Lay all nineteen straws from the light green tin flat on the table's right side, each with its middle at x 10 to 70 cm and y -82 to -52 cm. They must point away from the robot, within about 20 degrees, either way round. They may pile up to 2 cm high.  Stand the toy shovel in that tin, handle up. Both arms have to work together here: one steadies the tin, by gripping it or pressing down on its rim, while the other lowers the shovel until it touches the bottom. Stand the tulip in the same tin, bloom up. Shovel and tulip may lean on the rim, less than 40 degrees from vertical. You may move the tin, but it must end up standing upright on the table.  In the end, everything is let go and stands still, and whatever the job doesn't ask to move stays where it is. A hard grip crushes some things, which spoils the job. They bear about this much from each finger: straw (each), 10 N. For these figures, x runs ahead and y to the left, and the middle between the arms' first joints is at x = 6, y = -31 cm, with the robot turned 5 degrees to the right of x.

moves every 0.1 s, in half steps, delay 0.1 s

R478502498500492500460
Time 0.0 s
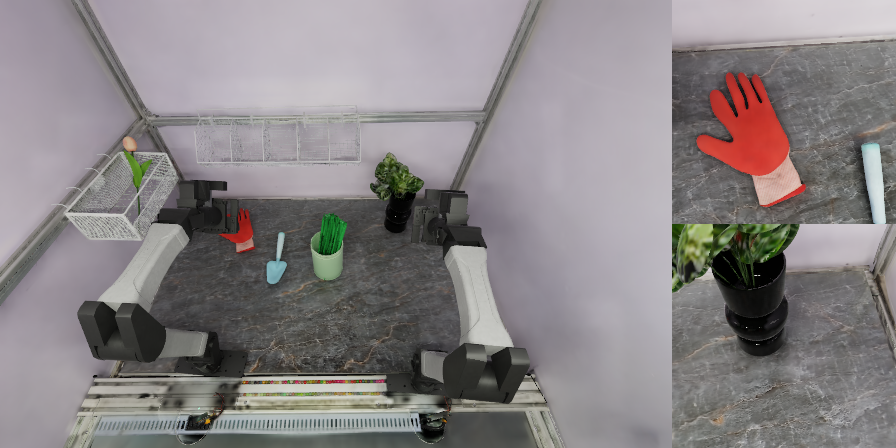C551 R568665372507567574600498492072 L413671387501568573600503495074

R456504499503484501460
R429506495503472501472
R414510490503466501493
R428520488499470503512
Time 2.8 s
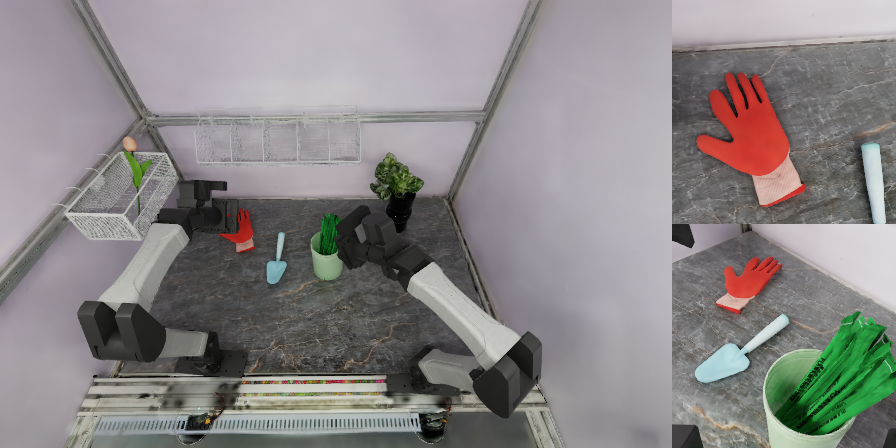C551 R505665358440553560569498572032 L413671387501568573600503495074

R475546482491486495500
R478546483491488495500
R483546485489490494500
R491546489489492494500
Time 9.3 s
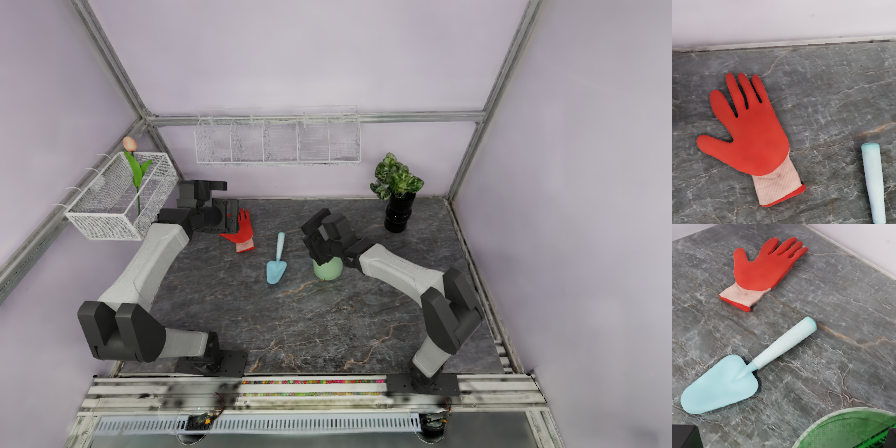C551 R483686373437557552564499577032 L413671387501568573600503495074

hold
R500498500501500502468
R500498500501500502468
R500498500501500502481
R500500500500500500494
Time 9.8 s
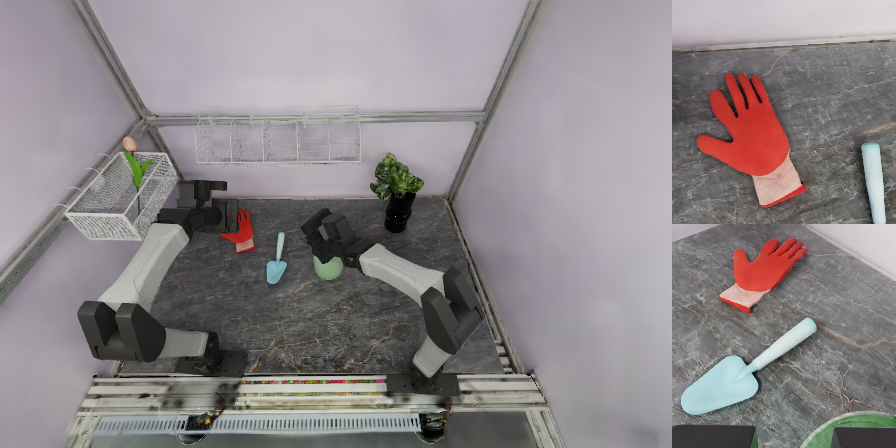C551 R483686373437557552564499577007 L413671387501568573600503495074

R503500501500500500494
R503500501500500500494
hold
hold
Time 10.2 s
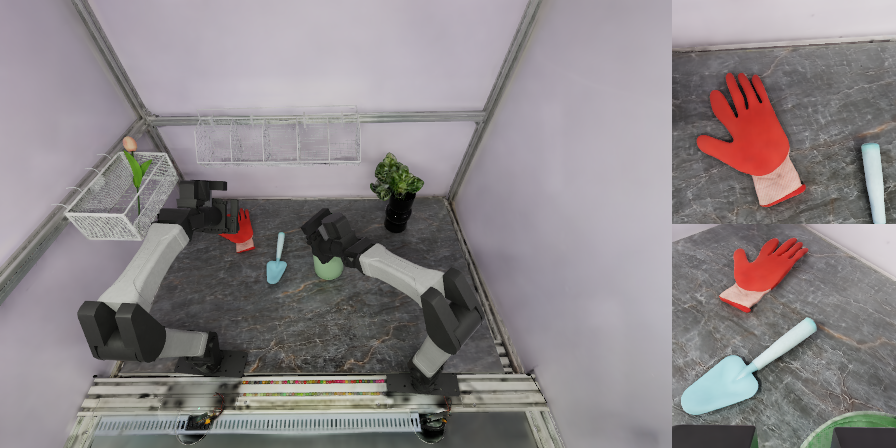C551 R483686373437557552564499577007 L413671387501568573600503495074

hold
hold
hold
hold
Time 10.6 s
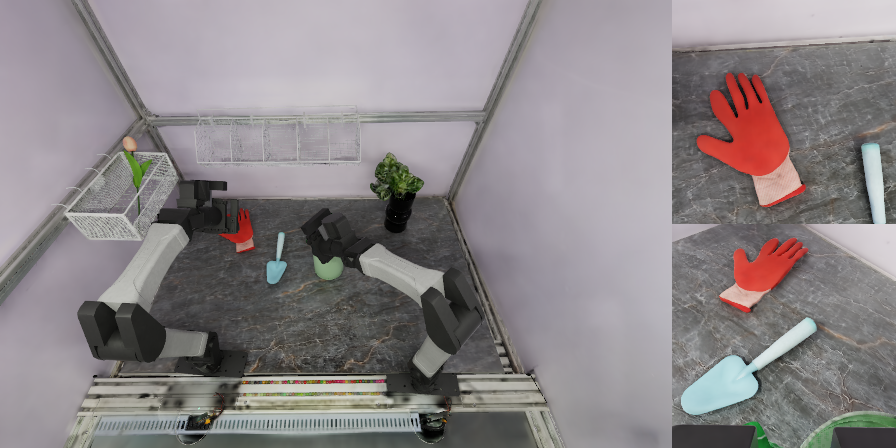C551 R483686373437557552564499577007 L413671387501568573600503495074

hold
R499482498 L500500500500500500475
R500466500 L500500500500500500475
R510444504501506502494 L500500500500500500486
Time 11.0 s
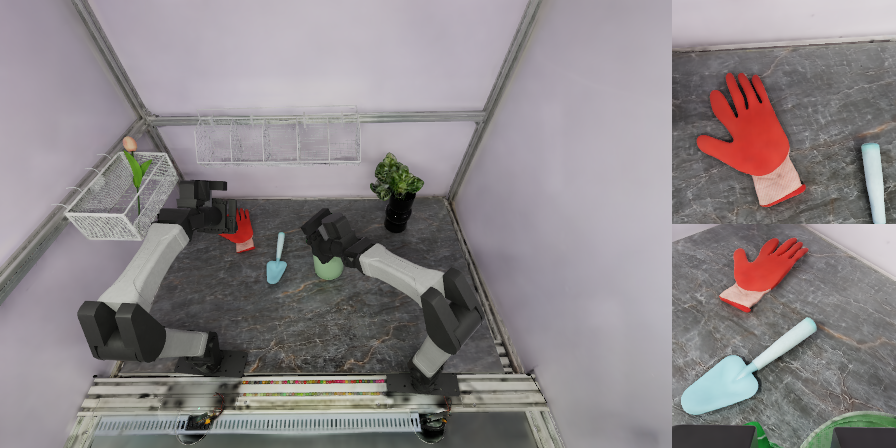C551 R483686373437558552563499577007 L413671387501568573600503495052

R520424511505510507494 L500500500500500500508
R541414520508522514494
R563408528510532520494
R555424529511528517494
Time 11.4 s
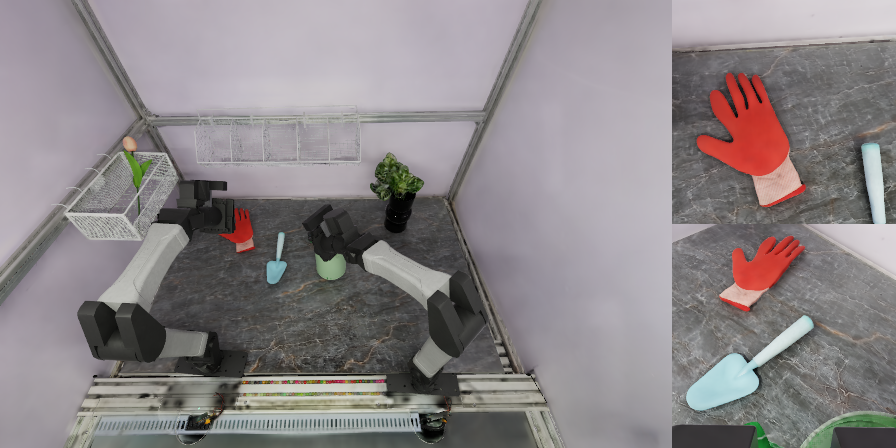C551 R486681372438558553566502575007 L413671387501568573600503495048

R562440531511534517494
R570460528507538517494
R566474525504534516494
R577472529508540519494
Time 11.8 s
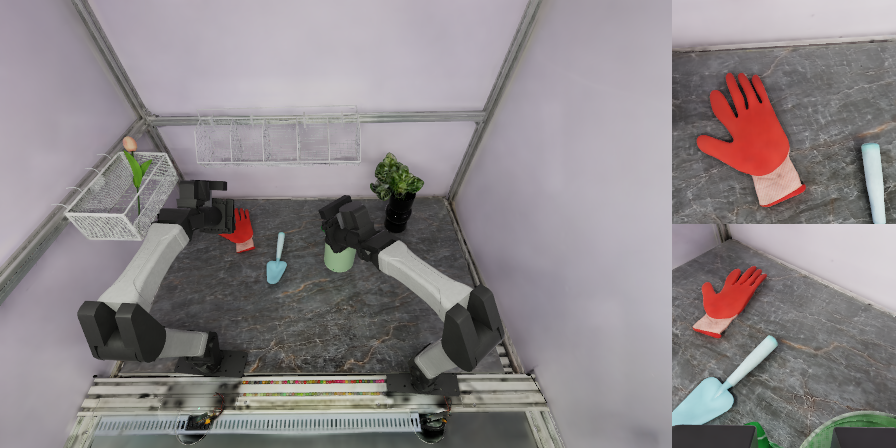C551 R495673375443553563576505565007 L413671387501568573600503495048

R581466529511542521494
R564468525512536519494
R569460530515540522494
R573456535519542525494
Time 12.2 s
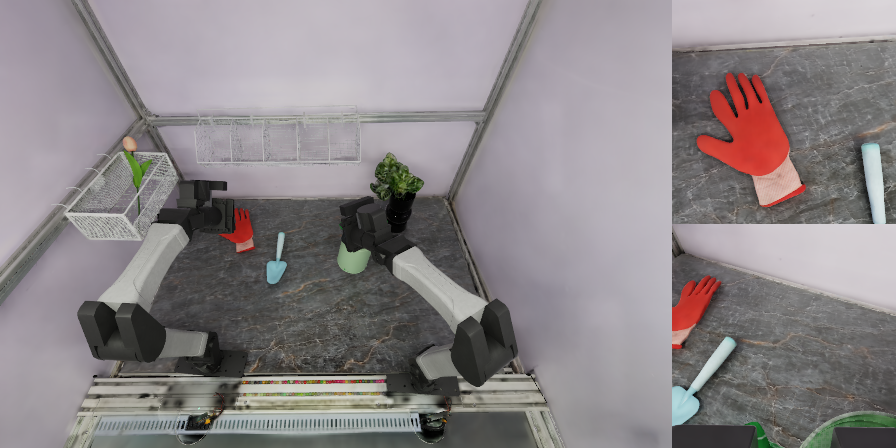C551 R507672376452551572586510550007 L413671387501568573600503495048

R562460531517536521494
R573460531520540522494
R576458532521542524494
R565462527520536522494
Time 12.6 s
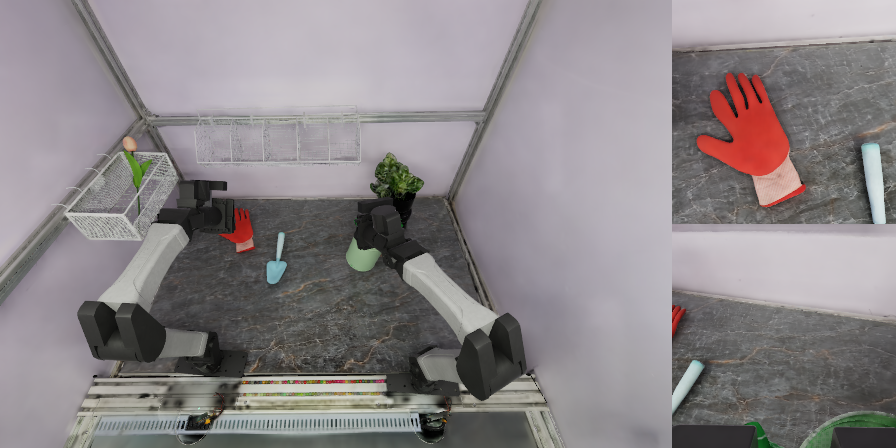C551 R518671378463546581593517533007 L413671387501568573600503495048

R572460529520540522494
R577458529522542523494
R564462525521536520494
R575462525524540521494
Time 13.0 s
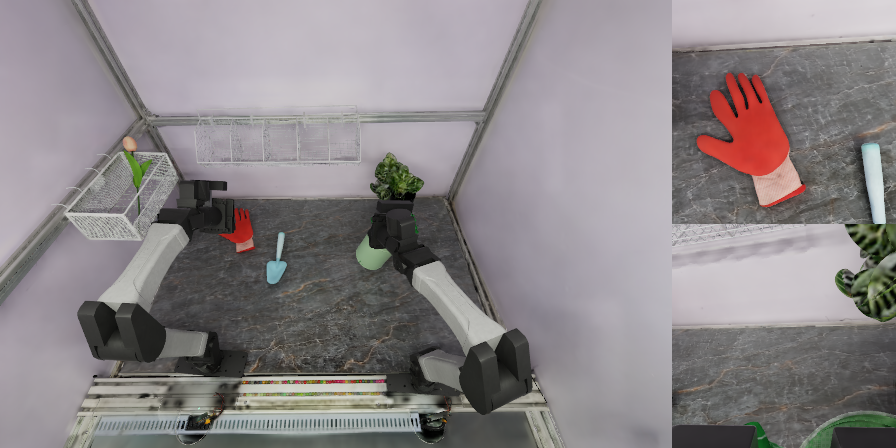C551 R528670380474542587596522518007 L413671387501568573600503495048

R579462524524540522494
R569464521523536519494
R576462521523540519494
R580458521525540520494
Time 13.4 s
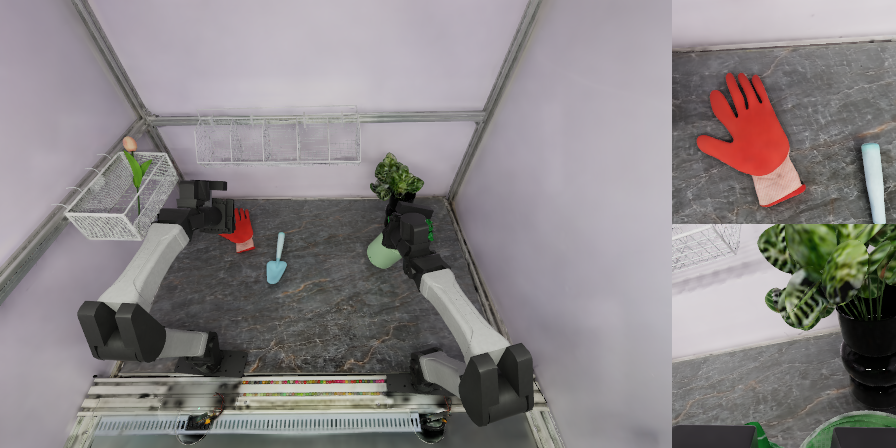C551 R539669381489537592596529500007 L413671387501568573600503495048

R570462519525536518494
R580464517525540520494
R580462517528542521494
R569464515527534517494
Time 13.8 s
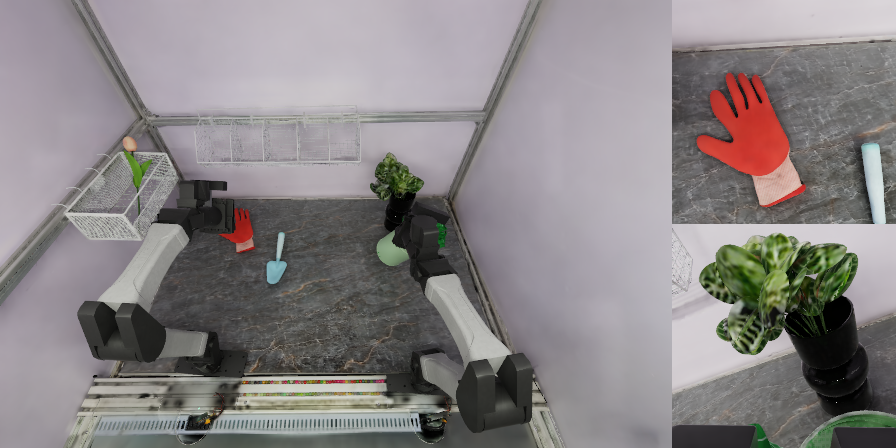C551 R549668381501533594593535487007 L413671387501568573600503495048

R577462514529538518494
R583462512530542520494
R567462511528534516494
R575462510529538518494
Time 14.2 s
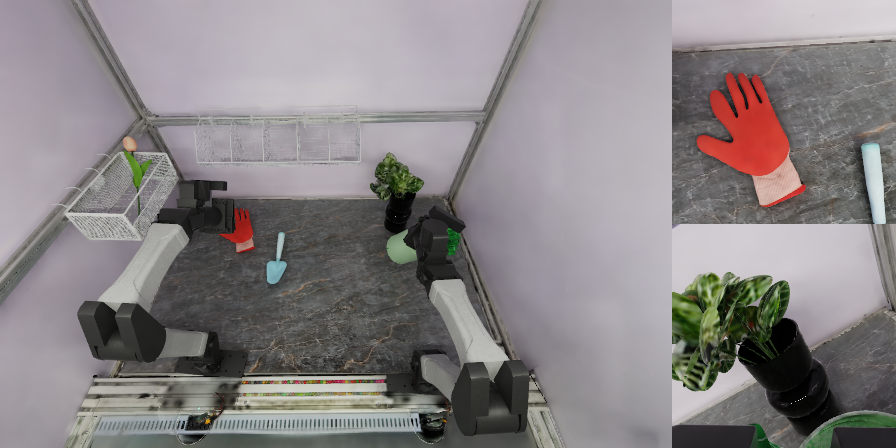C551 R560669382516530594586542472007 L413671387501568573600503495048

R580460510532542519494
R594464509535548522494
R601464508538552523494
R597468510538550525494
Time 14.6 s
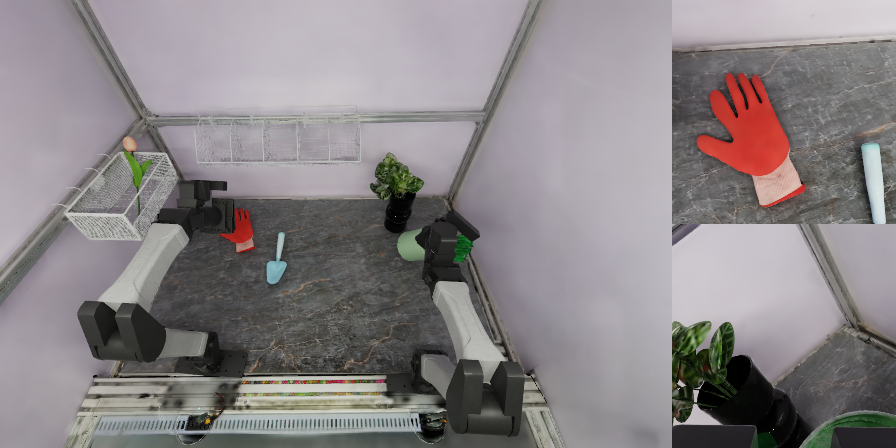C551 R573669382534525591574552458007 L413671387501568573600503495048

R593470511541550526494
R591476517542548528494
R587484518542548528494
R584488520543546530494
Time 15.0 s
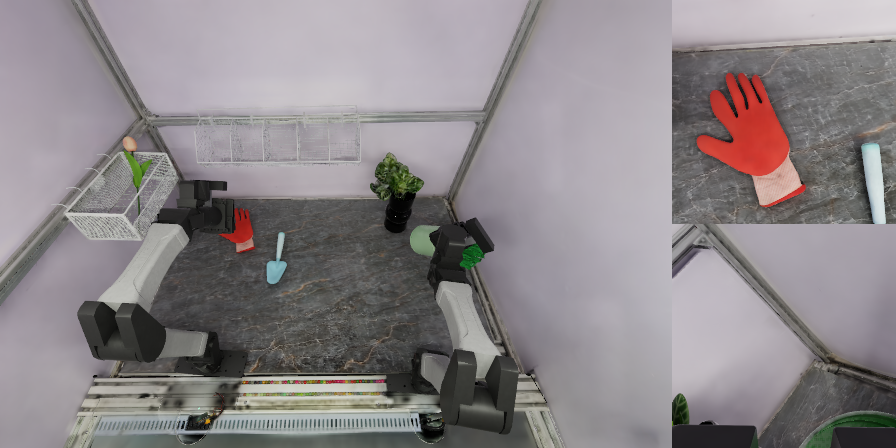C551 R585668383551520583556566450007 L413671387501568573600503495048

R582486520546546529494
R578486522549544530494
R574486524553542530494
R568486524555540529494
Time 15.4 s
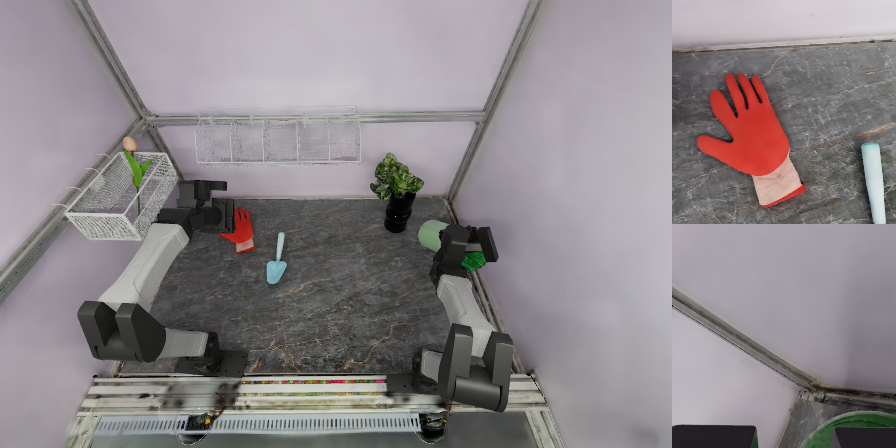C551 R594671386563519575538577449007 L413671387501568573600503495048

R564484525558538530494
R559482528560536530494
R555482529564536530494
R548478532566532529494
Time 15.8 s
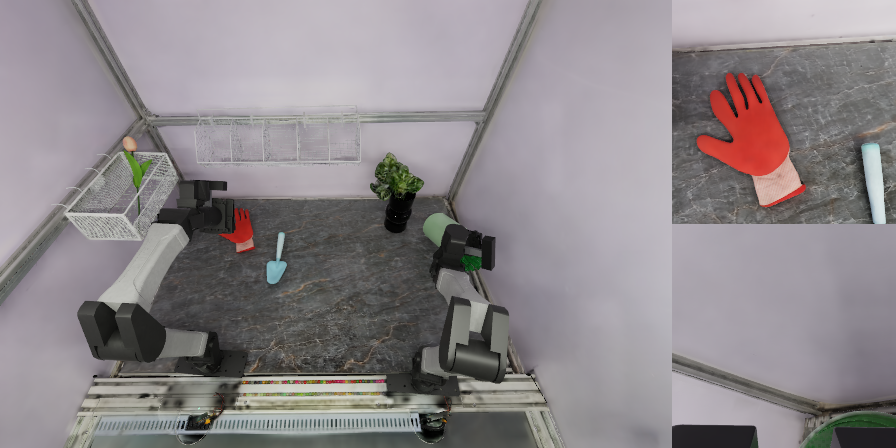C551 R601676390572518567518588457007 L413671387501568573600503495048

R542472535570530528494
R533462538573528526494
R526456541578526526494
R513448547580522526494 L515516511491500499500
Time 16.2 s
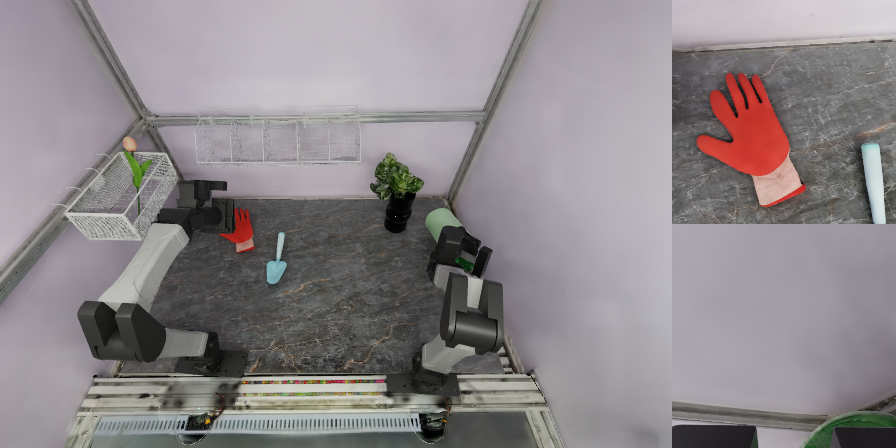C551 R606683395579518558498596474007 L413671387501568573600503495048

R501444549584516526494 L530530520482500499500
R489440548581512523494 L547548530471500499500
R485440543578508522494 L556566531461498499500
R488440535570508519494 L549570519460496501500
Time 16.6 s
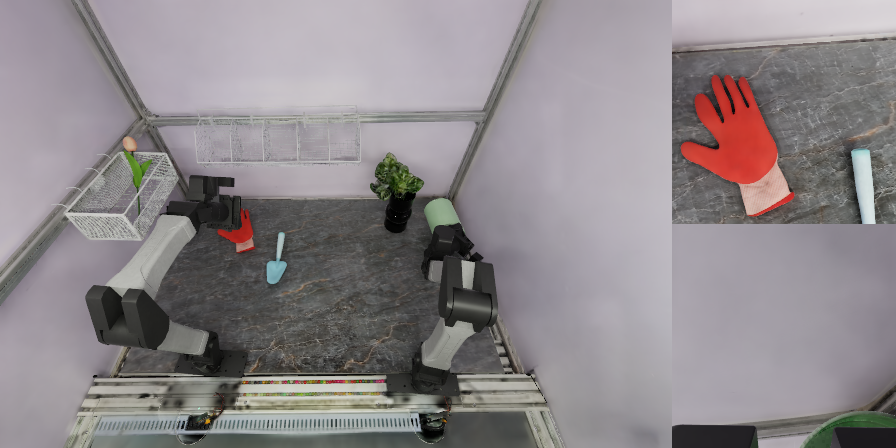C551 R604684401580514558485599497007 L420674394504573568600502492048

R490440534566506514494 L548572511460494501500
R493444535565506510494 L548572506458494504500
R494448537562506509494 L554574510458494504500
R495448526552504507494 L538560502467494505500
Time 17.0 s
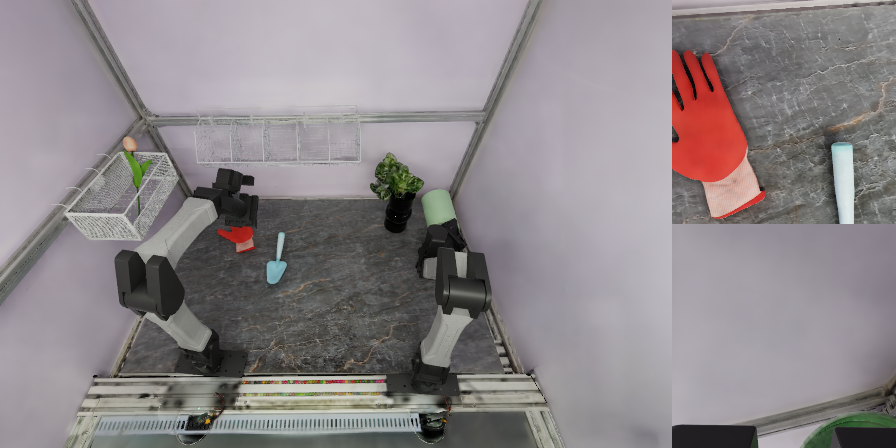C551 R602684406581510558480597512007 L428682398504582557600500492048

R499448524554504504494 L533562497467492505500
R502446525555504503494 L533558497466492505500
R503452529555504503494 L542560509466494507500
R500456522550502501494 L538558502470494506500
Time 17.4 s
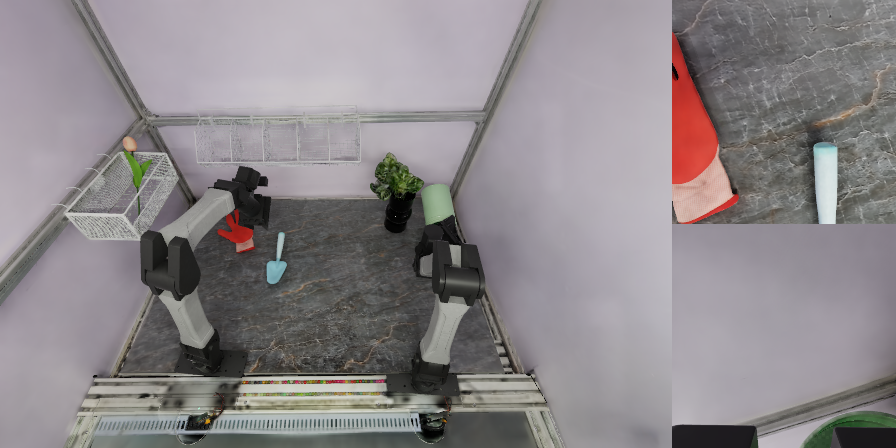C551 R602685411581503559478594525007 L436690403503589546600500493048

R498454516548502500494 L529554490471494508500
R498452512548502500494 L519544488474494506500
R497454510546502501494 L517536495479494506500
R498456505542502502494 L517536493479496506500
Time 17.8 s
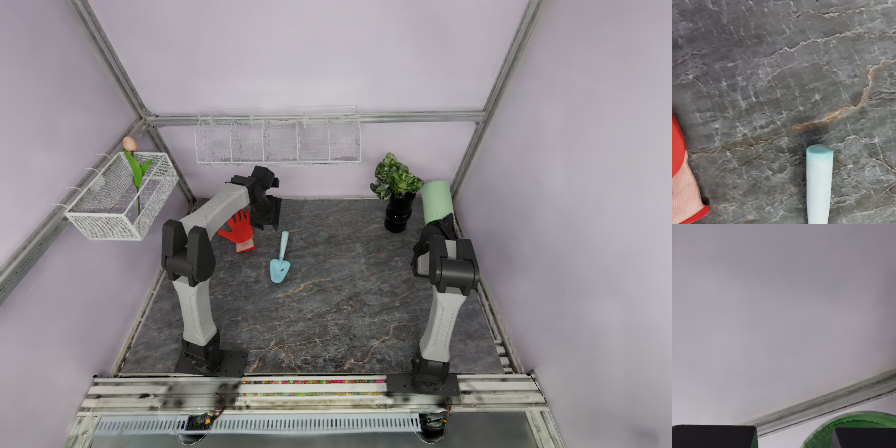C551 R602685414581498559478592533007 L441695404502592539600500494048

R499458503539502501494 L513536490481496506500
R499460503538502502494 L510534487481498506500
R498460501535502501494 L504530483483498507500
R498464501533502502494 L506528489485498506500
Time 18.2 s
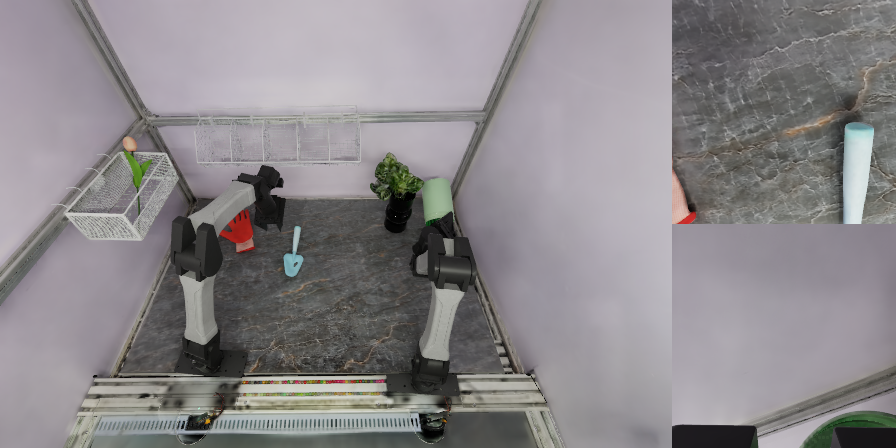C551 R602685415581495559479590538007 L443697405502593536600500494048

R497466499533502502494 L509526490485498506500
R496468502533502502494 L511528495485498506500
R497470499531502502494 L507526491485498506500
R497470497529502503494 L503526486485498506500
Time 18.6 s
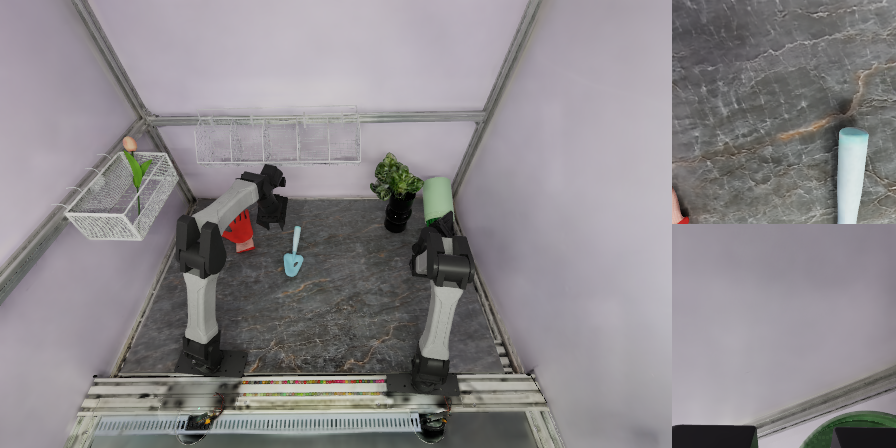C551 R602685415581492558479589541007 L445697407502594534600500494048

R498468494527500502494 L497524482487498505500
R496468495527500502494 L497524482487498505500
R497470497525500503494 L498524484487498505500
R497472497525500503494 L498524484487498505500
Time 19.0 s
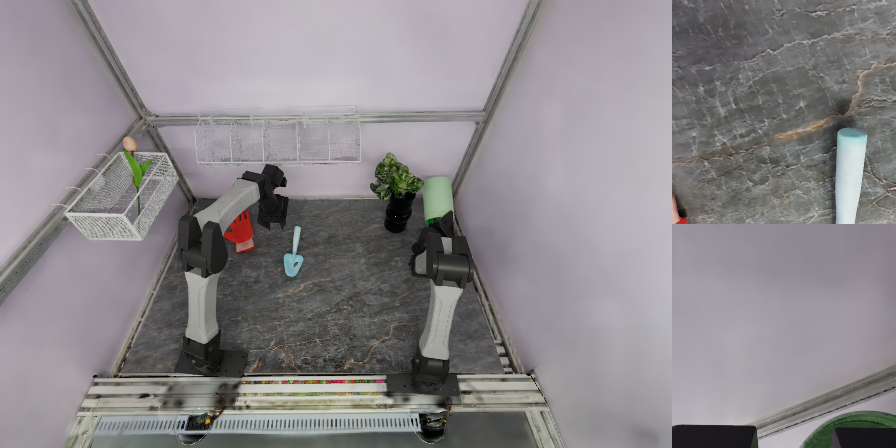C551 R602684415581491558479588543007 L445697407501594533600501495048

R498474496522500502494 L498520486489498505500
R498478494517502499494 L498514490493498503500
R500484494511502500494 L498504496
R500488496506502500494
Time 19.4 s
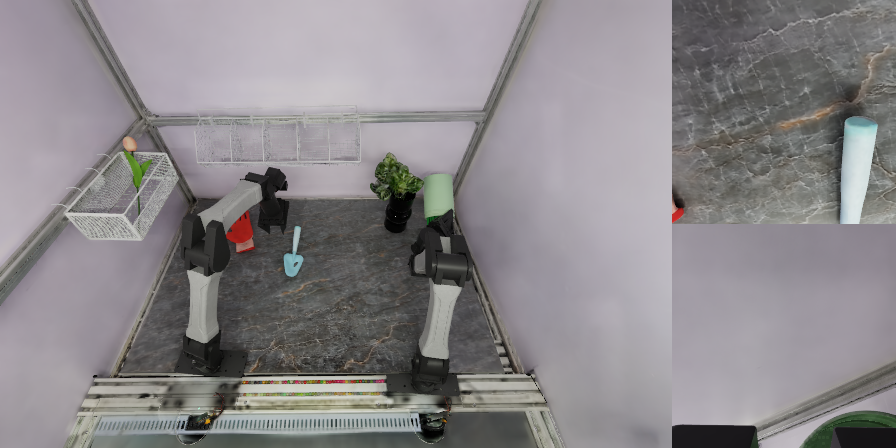C551 R602682415581487557478583551007 L445700404499596528600502495048

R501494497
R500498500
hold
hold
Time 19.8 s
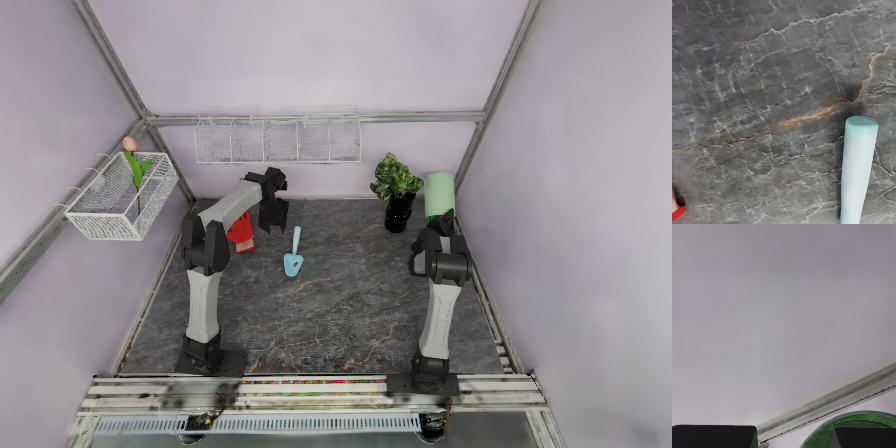C551 R602681415582486556478582552007 L445700404499596528600502496048

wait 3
R498506490494500500494 L515502511504502500500
R498510479489500500494 L531506518508502499500
R496518463483500501494 L553510530511504500500
R494522448477500501494 L570514538514504498500
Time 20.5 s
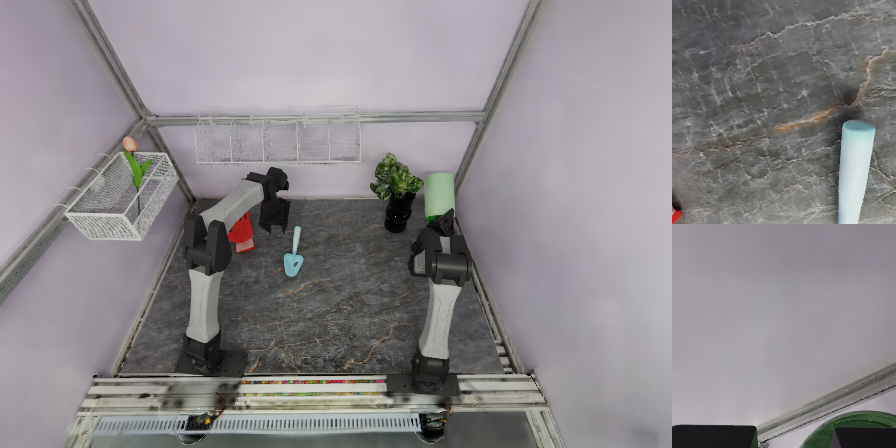C551 R602683413582488556478584550007 L448701405498596529600503495048

R495512440477500501494 L576516549518504497500
R495498440478500500494 L570520549518502497500
R495500440478498500494 L550528549516500498500
R495512440474498500494 L535536548516498496500
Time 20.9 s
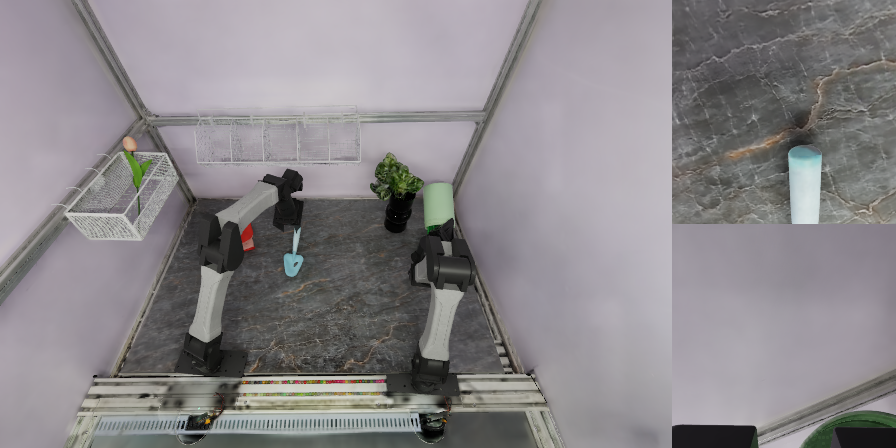C551 R601685406582492557477586545007 L458705410499594533600504492048

R498524447470500500494 L518544544512498497500
R498526453470500500494 L512548545509498496500
R500520478474500500494 L510548539509500496500
R502516499478500500494 L507546538509500496500
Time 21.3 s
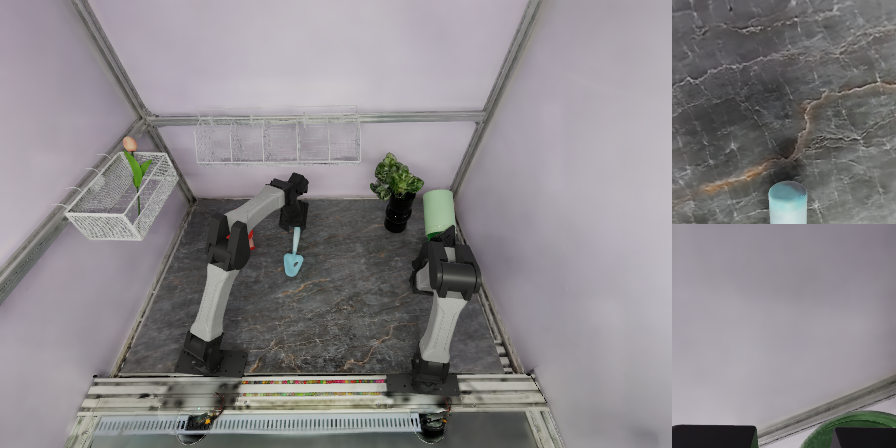C551 R600685399582496557477589539007 L460712414499594535600504492048

R505510522480500499494 L507530534509500496500
R506502541485500500494 L504526526507500497500
R504494552487498499494 L501520519
R504500557487498499494 L500514515
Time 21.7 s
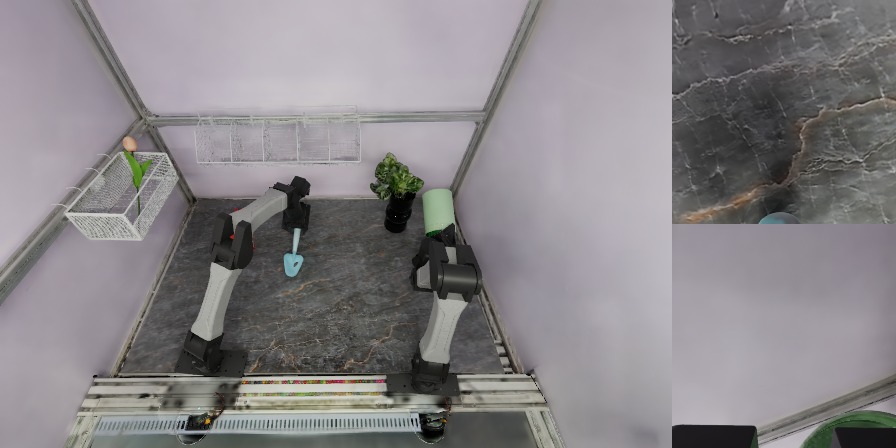C551 R600684402582497557477590537007 L462717417500593536600503492048

R503516555483498501494 L499508513
R502528558481498501494 L499506513
R502534558478498500494 L498506512
R502532558481498501494 L498506512
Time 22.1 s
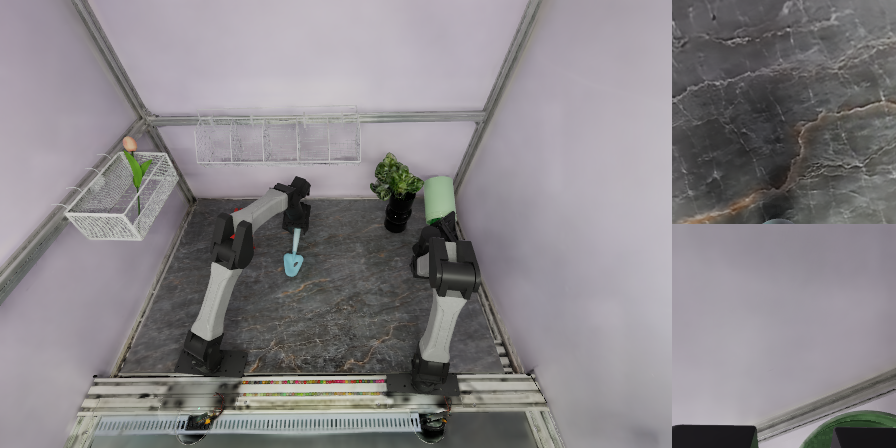C551 R601679412582495557478589540007 L462717418500593537600503492048

R501528556481498501494 L497508510
R502528551481498501494 L494508507
R501530540481498501494 L494508500
R501534534483498501494 L492510497
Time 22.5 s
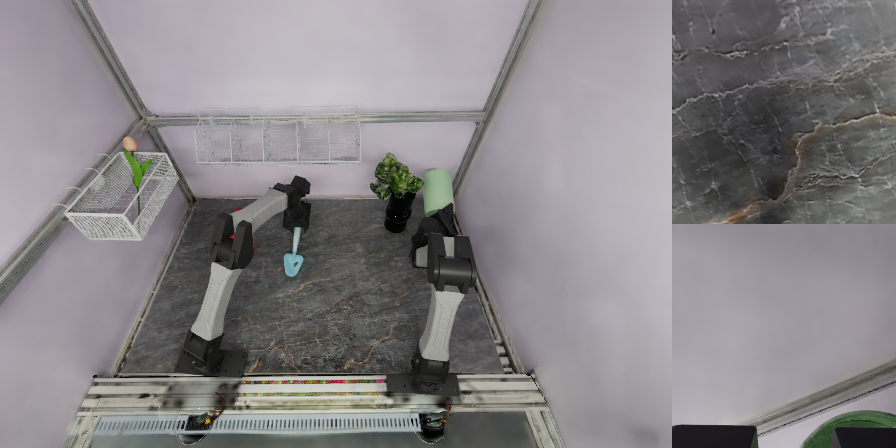C551 R602678419581494558477588541007 L462717419501592540600502493048

R501536528481498501494 L495508493
R501536528481498501494 L498504496
R500534526481496501494
R499532524483496501494
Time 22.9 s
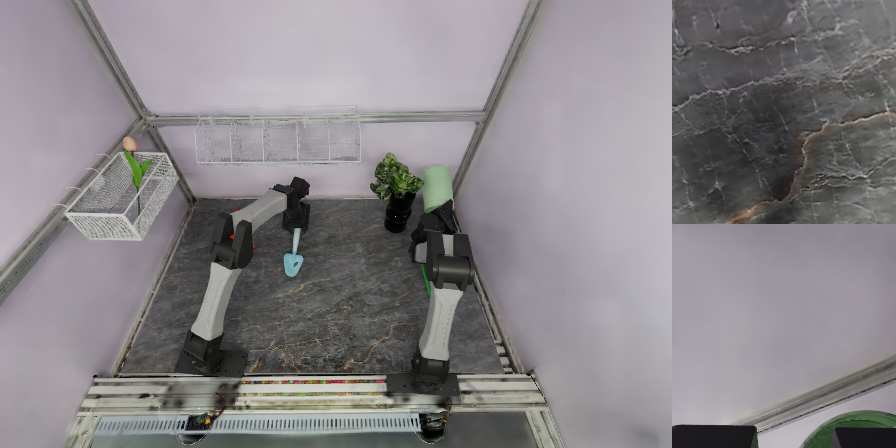C551 R602677423581494558478588541007 L462718419500592539600502493048

R500532522483498501494
R500532522483498501494
R501534517483498501494
R499534513483498501494
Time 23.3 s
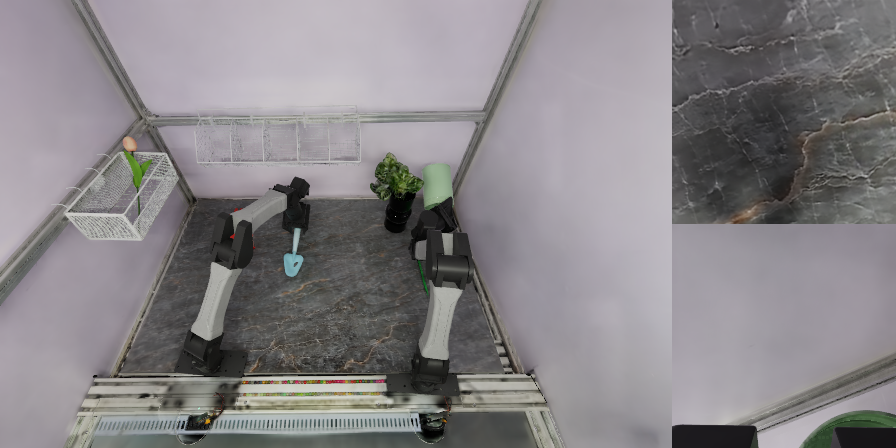C551 R602677425581493558478588542007 L462718419500592539600503493048

R499536509483498501494
R499536509483498501494
R499534509483498501494
R499530507483498501494
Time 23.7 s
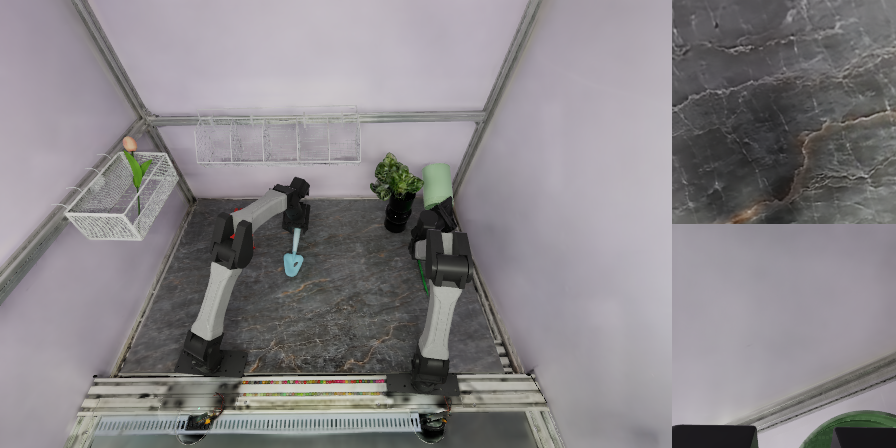C551 R602677426581493558478588542007 L462718419500592539600503492048

R499528507483498501494
R498524505487498501494
R500516504491498499494
R499506503
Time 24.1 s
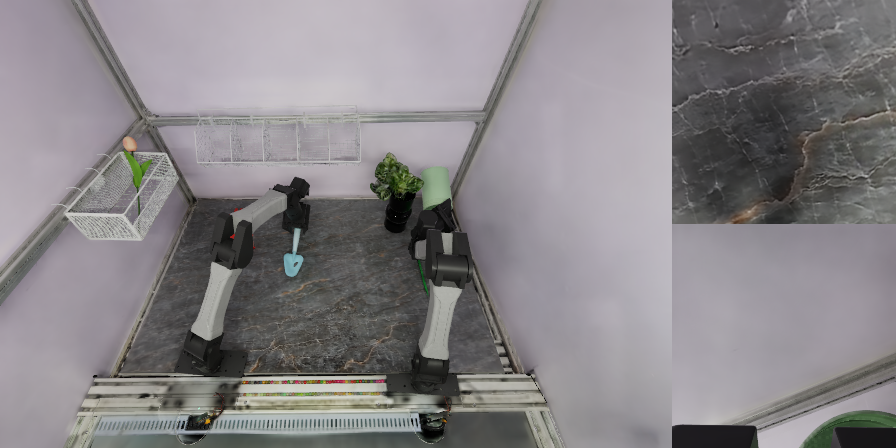C551 R602681426581497558477590536007 L462718419500592539600503492048

hold
hold
hold
hold
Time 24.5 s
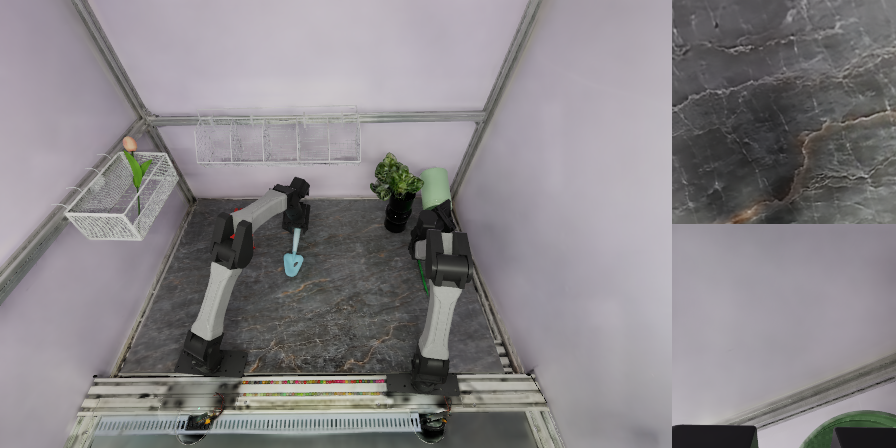C551 R602681427581498558477591535007 L462718419500592539600503492048

hold
hold
hold
hold
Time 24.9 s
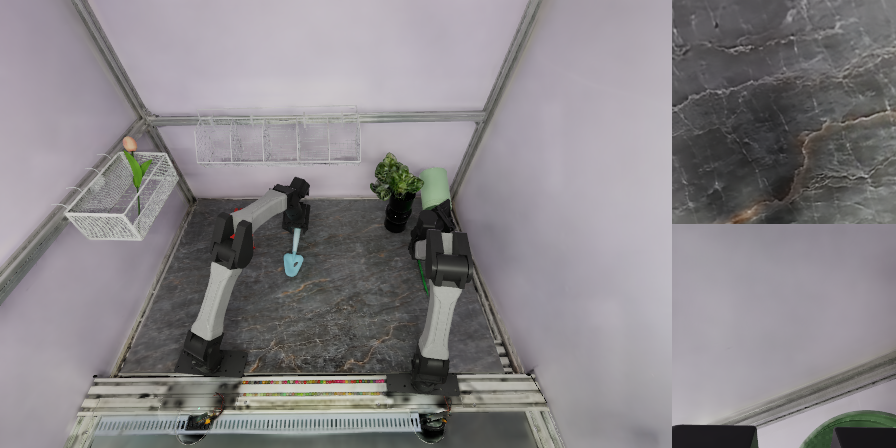C551 R602681427581498559477591535007 L462718419500592539600503492048

R504480498 L500498500500500500460
R503464497 L500498500500500500460
R510448487492502497494 L499498498500500500465
R517428478489502494494 L499498498500500500480
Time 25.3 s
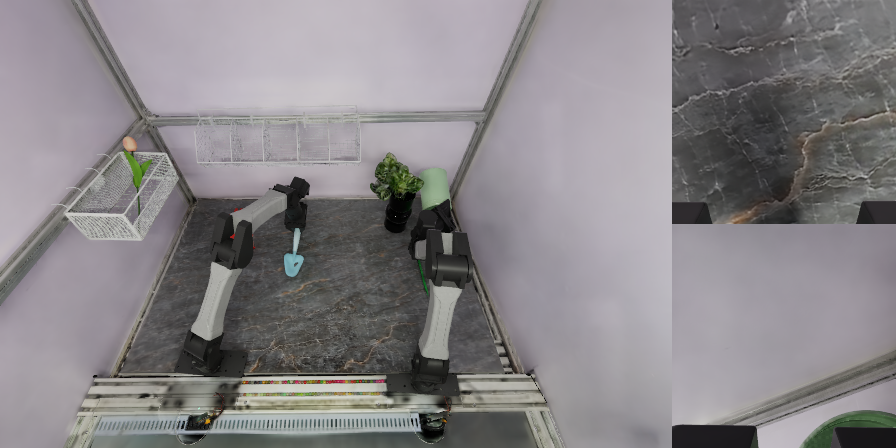C551 R602682427581499559477592533007 L462718419500592539600503493021

R526414459479502487494 L499498498500500500480
R538414439475504482494 L499498498500500500480
R543440420463504478494
R540474412452504477494
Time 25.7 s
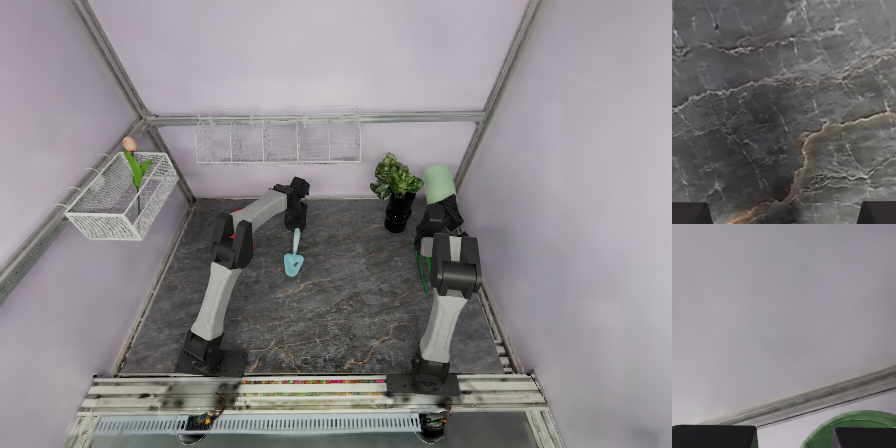C551 R605671423581499559483595525007 L462718419500592539600503493021

R525498414443500476494
R513502415441498477494
R499500414442492474494 L500494494
R492496412446490473494 L501488491
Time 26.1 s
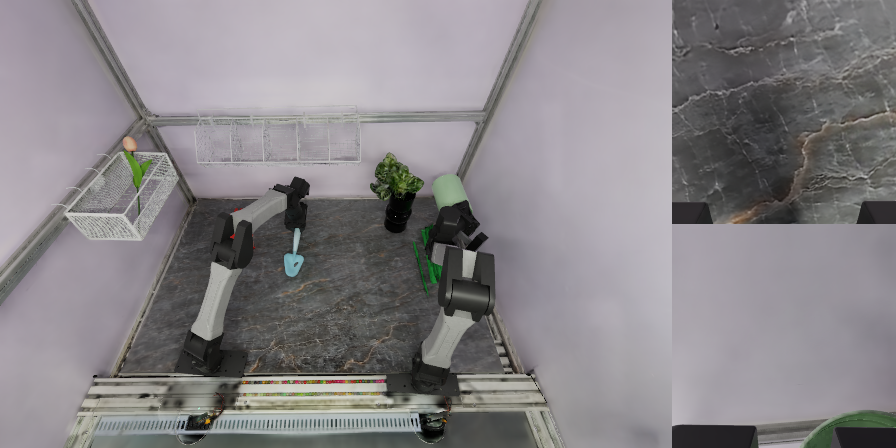C551 R610669411581504558494600502007 L462718419500592539600503493021

R483496412447486472494 L498468479
R477500417447484472494 L498450468
R466504421447482472494 L499430451502500499490
R458506424449478471494 L506410441506502498490
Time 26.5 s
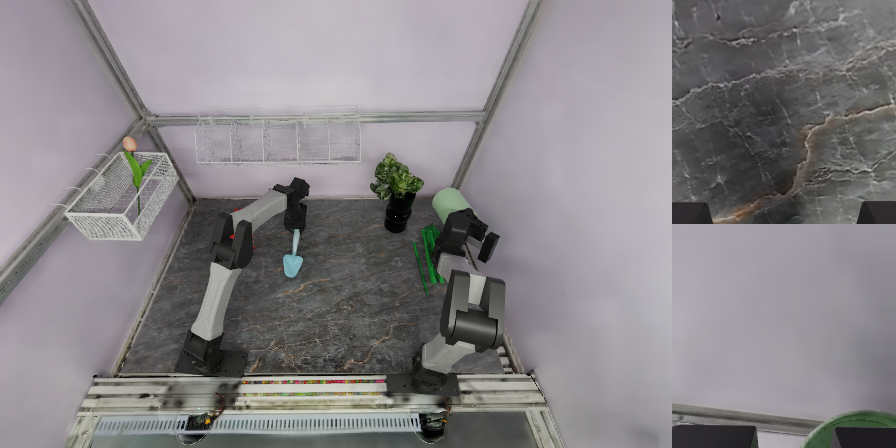C551 R607666399578507562508597479007 L461718417499593537600504492021

R450510430450474473494 L519400440517506493490
R441514436452472472494 L526404446525508488490
R432518444454468471494 L526408459536510483490
R424522447454466471494 L528408484547510477490
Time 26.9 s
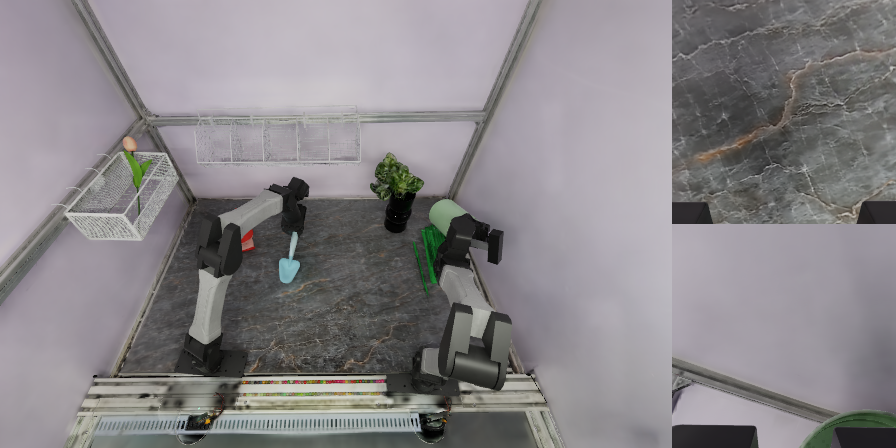C551 R601662390571508570525590464007 L462707405502592539599504488021

R413526456456462471494 L526394506558510472490
R405526459458458472494 L527380519563510470490
R403528464461458473494 L525370524568512470490
R402530467463458472494 L525366524568512470490
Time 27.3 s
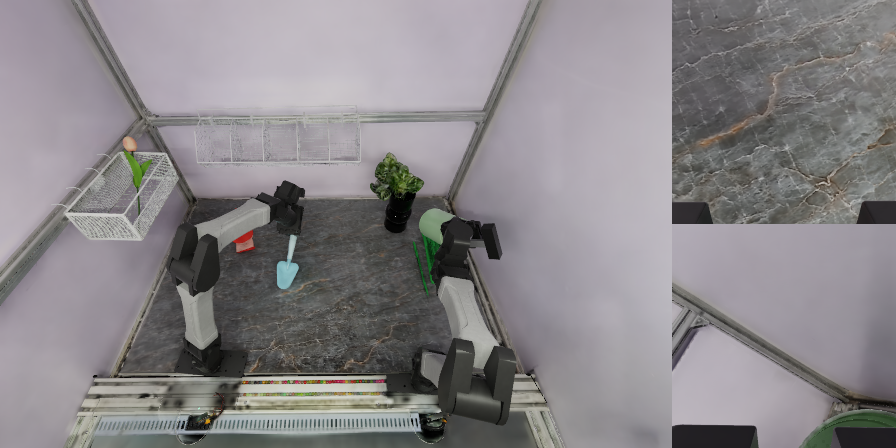C551 R589659384559510580544579457007 L463697401512583555599497483021

R428532473469470478494 L522396521554510478490
R429530475472470479494 L518400518550510480490
R427522474474470478494 L515402511550510480490
R434514475480472482494 L510416504543508483490
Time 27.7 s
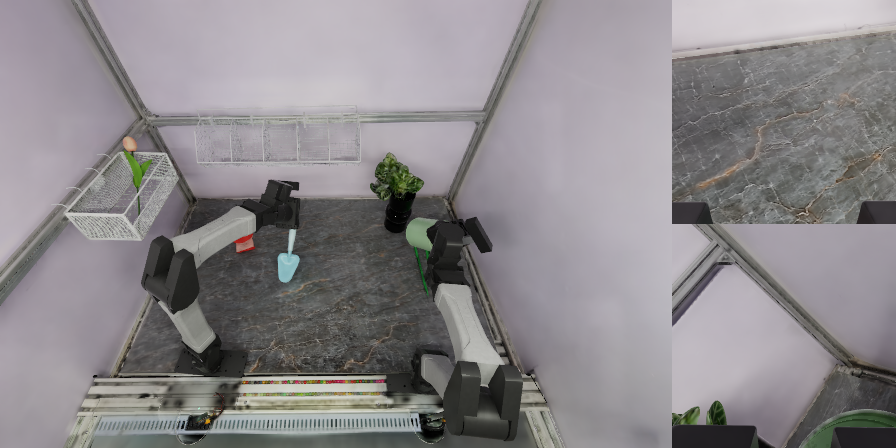C551 R576662382545516588560568457007 L464685402522567571597492477021

R427502476483470481494 L511402500544510482490
R426492478485470480494 L513392501550510480490
R430488481488472481494 L512404497544510482490
R426484478489472483494 L510400494546510479490
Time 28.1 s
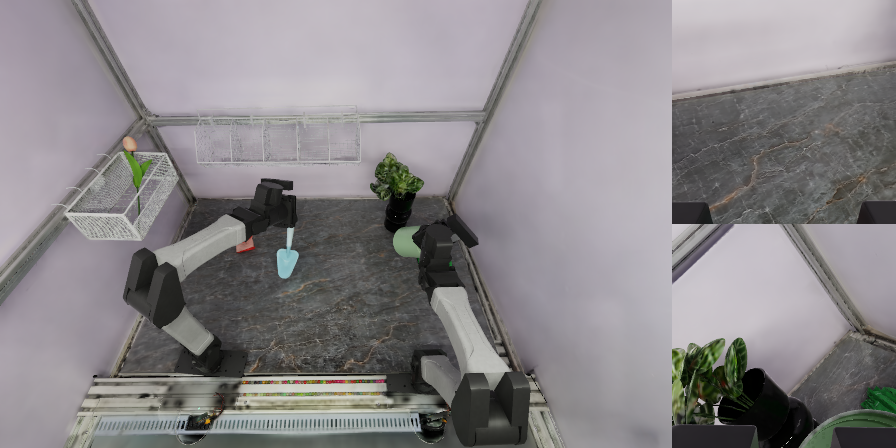C551 R564664380531522592572558462007 L464676402528553580596491472021

R426484476488472481494 L510396494547512478490
R432488476489474483494 L509406490544512480490
R429490475490474480494 L509400485546512481490
R431496474487474479494 L511396485548512480490
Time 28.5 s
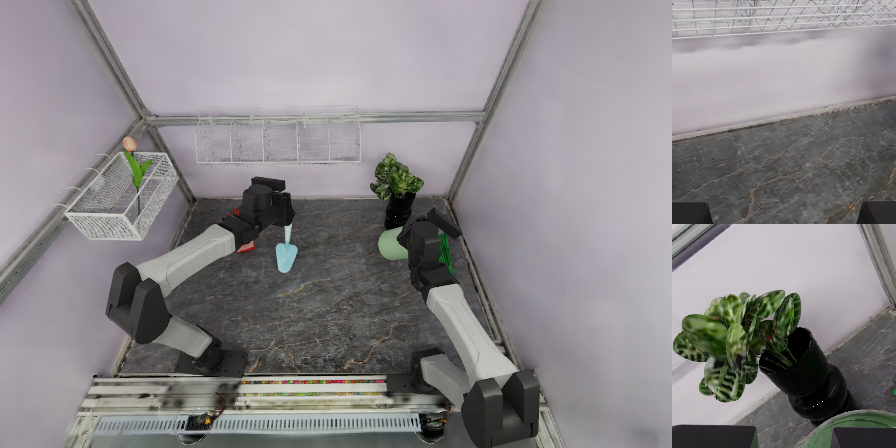C551 R550663379515526595582550473007 L463665401533536587594491468021

R433500473487476479494 L511402480546514479490
R433502473487476479494 L512398476547514478490
R434510475485476478494 L511396474547514478490
R438516476484478476494 L508400473546514481490
